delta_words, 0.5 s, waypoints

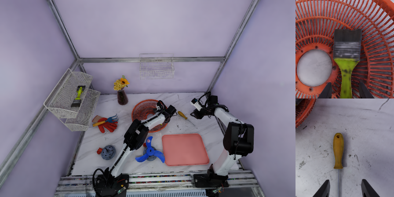R 364 803 551, -42 79 44, 74 1 67, 47. L 93 861 559, -17 77 61, 97 1 25, 38. Camera 906, 0 75 66, 100 0 0

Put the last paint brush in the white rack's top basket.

R right 0 open 1 L left 1 down 15 away 8 tipaway 0 close 1
